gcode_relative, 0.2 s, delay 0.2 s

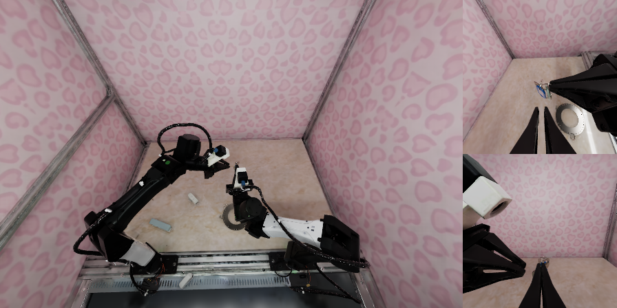R 280 -69 331, 98 7 20, 9 -99 -6, 1. L 303 -26 321, 21 -86 -47, -98 -15 -16, 9. Camera -101 -45 888, 63 0 -77, -2 -100 -1

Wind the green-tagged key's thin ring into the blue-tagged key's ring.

T1 G91 G1 X0.0 Y0.3 Z-0.3 A0.1 B-0.1 C0.1 S0.0
T2 G91 G1 X0.2 Y0.1 Z0.3 A-0.3 B0.3 C0.0 S8.9
